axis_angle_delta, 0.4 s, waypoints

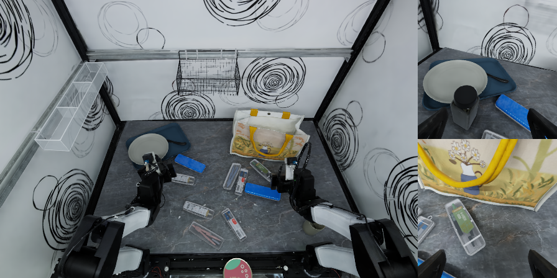R 336 -262 83, 84 8 -53, 7 -100 -4, 94. L 365 264 148, 97 6 -22, 9 -98 17, 94. Camera -129 60 892, 64 -1 -77, -2 -100 0

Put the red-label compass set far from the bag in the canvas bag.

right position: -8.0 9.5 -1.4; rotation: -0.29 0.88 0.39 32.6; gripper: 7.7
left position: 2.2 -4.7 -2.5; rotation: -0.53 0.83 0.18 34.4; gripper: 8.8
